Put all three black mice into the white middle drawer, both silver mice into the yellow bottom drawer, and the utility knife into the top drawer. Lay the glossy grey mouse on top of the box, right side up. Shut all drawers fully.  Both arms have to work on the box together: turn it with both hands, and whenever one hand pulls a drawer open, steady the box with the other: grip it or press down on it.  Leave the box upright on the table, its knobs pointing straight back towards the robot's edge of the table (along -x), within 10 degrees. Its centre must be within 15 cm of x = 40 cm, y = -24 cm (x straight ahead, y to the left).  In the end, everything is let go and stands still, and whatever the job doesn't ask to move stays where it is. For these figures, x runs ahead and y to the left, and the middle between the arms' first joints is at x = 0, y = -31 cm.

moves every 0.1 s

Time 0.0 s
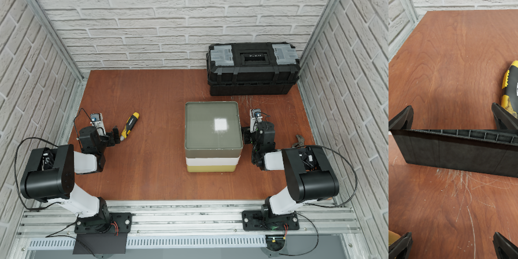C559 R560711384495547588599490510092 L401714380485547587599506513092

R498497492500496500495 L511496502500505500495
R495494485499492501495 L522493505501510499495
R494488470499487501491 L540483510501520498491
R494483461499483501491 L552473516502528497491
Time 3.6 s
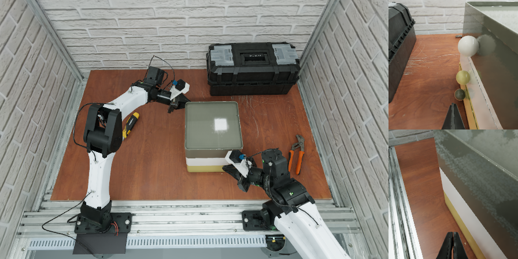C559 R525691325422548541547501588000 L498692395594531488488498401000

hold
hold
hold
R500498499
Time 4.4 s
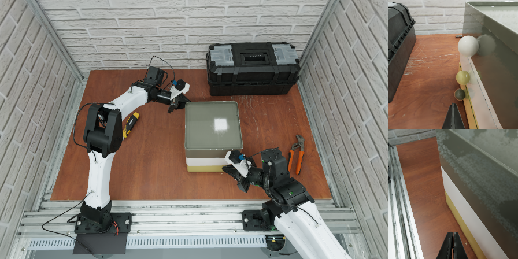C559 R525691324422548539545501589000 L498692395594531488488498401000

hold
R501499506 L501500494
R501499511 L502499488
R500499515 L503498481
R499497517 L504492476
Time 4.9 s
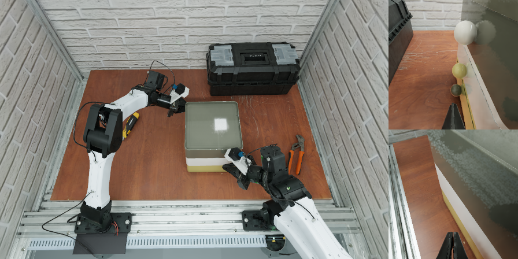C559 R525693327423551539546503588000 L497698392594532487489494401000

R497494516504499502500 L505479478504500499500
R497492516505499502500 L506472481506500498500
R501491515505499502500 L501475486506498499500
R505491516504500502500 L494482489505497500500
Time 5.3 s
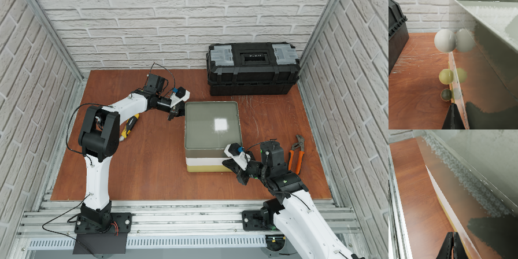C559 R526693332423550539547504588000 L498695387594531488488496401000

R510491520504501501500 L486486489503497500500
R513492521504500501500 L481486486502497500500
R518492530505503500500 L477486481501497499500
R522491539507505499500 L475486477502497499500
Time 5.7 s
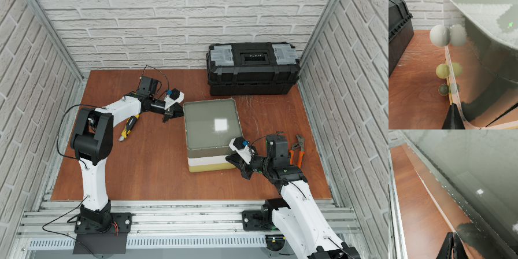C559 R529694335421549537547509588000 L493695386594532492493496400000

R520490544508505498500 L476486474502498499500
R518490547510505497500 L478485471502498498500
R514488550511504497500 L481486467502499498500
R511488552511505497500 L484486463501499498500
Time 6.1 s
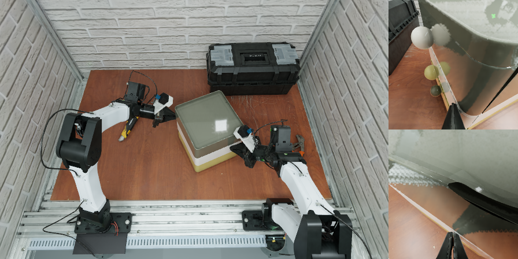C559 R534695348423551539551512585000 L482695381594533501502498400000

R509489554511506497500 L489486461501500497500
R506488555511506497500 L493487458501501497500
R503486555511506498500 L497487456500501497500
R500485555510506498500 L500487456499501497500
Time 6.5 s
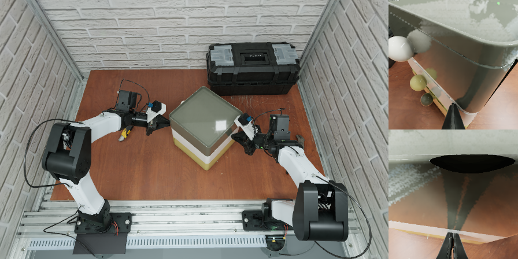C559 R536696361427552545556508582000 L476694372594534506506499400000

R494485552509506499500 L503488456499501497500
R490486547508505500500 L506489459500500497500
R490487535507504500500 L508489467501501497500
R489488529505503501500 L510490471501501497500
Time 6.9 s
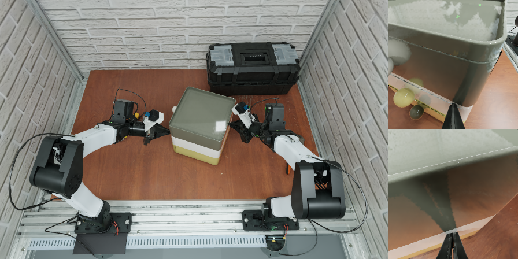C559 R535695373430551550560504580000 L475693363594533507508498400000

R488490525504503501500 L511490476501501497500
R486491524503502502500 L510491477
R486492521503501502500 L510491479502501498500
R487492515503500502500 L509491483
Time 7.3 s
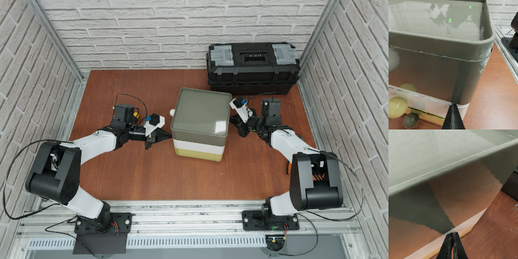C559 R534695380433551553563502577000 L477693358594532508509497400000

R487492511503500502500 L508491485502500499500
R486493510502500502500 L508492485
R485493511502499502500 L508492485
R485493511502499502500 L508493485503500498500
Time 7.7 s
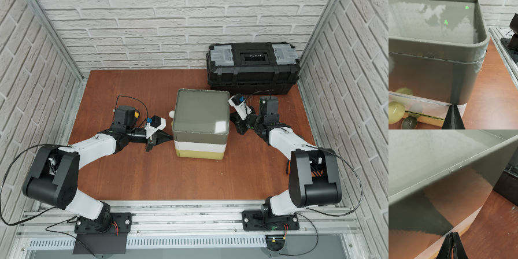C559 R533694383434551555565502576000 L478692356594533508510497401000

R484494510502499502500 L507493485503500498500
R486494506502498502500 L506493488503500499500
R487495504501498502500 L505493491
R488495501501497503500 L505493493
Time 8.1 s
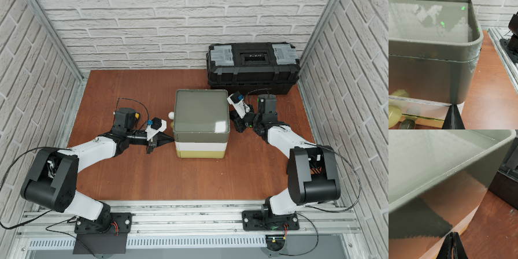C559 R532694384435551556566501576000 L479692354594532509510497401000

R488495501501497503500 L504493493
R488495501501497503500 L504493493
R488495500501497502500 L504493493503500499500
R489496500501497502500 L504494494503501499500
R491496498500497502500 L503494497
